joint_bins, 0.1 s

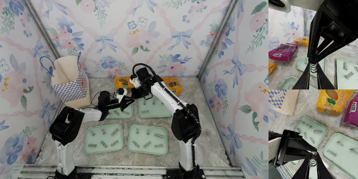R joints 25 116 109 -55 -18 4, 426 -44 183, 27 48 -83, 48 -82 -32, 17. L joints -26 118 64 45 46 2, 419 -33 154, 30 -95 -11, -95 -31 9, 16. Camera -103 -56 878, 64 1 -76, -3 -100 -3

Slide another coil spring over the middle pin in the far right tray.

128 128 128 127 127 128 0 128 128 128 128 128 128 0
